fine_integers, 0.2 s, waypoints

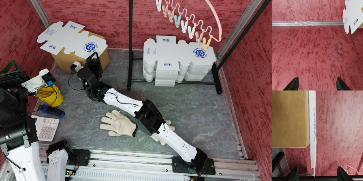R 459 210 226, 100 2 0, 0 0 100, 53. L 229 403 411, 93 37 1, 0 1 -100, 54. Camera -88 -23 853, 50 2 -86, 6 -100 1
45925,20971,22599,12009,12234,12272,5307,22872,40281,41132,-13540,9254,-9191,5407

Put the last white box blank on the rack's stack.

45822,21059,22467,12024,12222,12305,1370,22880,40277,41150,-13523,9248,-9202,5407
